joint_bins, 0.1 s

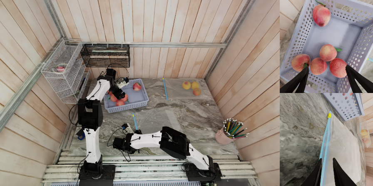R joints 76 135 95 -54 52 40, 231 68 26, 75 -24 -62, 31 -70 65, 27. L joints -7 124 110 -53 14 44, 504 205 129, 35 -28 -90, -79 -61 -12, 91. Camera -117 72 882, 63 -2 -77, -2 -100 1

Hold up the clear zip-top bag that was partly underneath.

128 127 126 130 128 127 74 128 128 128 128 128 128 251
